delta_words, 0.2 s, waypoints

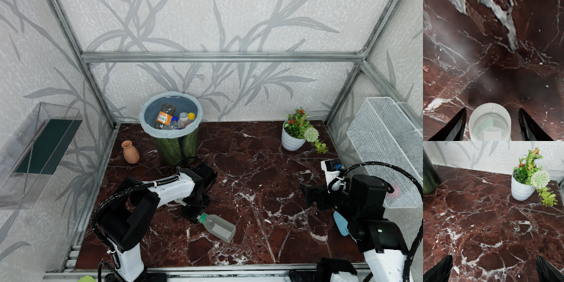R 339 649 360, -19 54 82, 97 0 23, 90. L -51 860 342, 8 100 -5, 52 0 85, 59. Camera 886, 0 77 64, 100 0 0

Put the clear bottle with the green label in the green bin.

R right 0 open 1 L left 2 down 4 near 3 tipaway 0 close 24
